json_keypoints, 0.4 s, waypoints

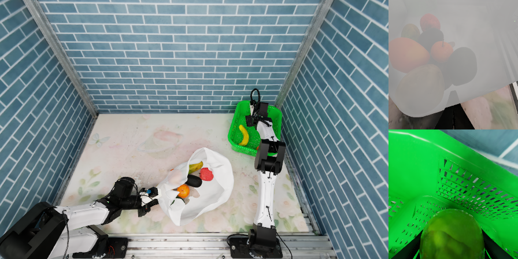R 682 -435 31, 73 -14 -67, 6 -96 26, 68. L 171 91 35, 20 -81 -55, -97 -22 -2, 0. Camera -115 -55 880, 64 -1 -77, 0 -100 1
{"right": {"points": [594.3, -418.6, 111.5, 679.5, -392.8, 19.8, 684.6, -477.5, 42.9]}, "left": {"points": [147.6, 188.6, 100.5, 161.6, 88.8, 34.6, 181.1, 93.3, 35.0]}}

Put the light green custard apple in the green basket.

{"right": {"points": [594.6, -419.4, 102.4, 679.5, -383.5, 8.5, 686.2, -487.4, 36.8]}, "left": {"points": [144.3, 190.4, 95.7, 157.9, 93.3, 25.9, 177.3, 98.1, 25.8]}}
